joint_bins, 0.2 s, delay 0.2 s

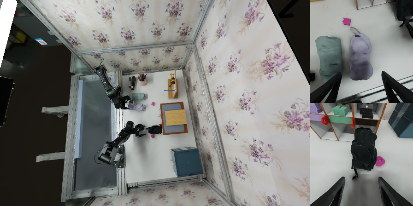R joints 62 96 29 14 49 41, 256 -88 47, 86 0 -52, 3 -100 6, 69. L joints -68 45 29 -51 -26 -47, 134 174 101, 55 -16 -82, -27 -96 1, 86. Camera 352 -168 1279, 3 27 -96, 99 -11 0

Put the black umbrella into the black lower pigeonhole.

127 139 127 144 126 123 96 128 128 128 128 128 128 247
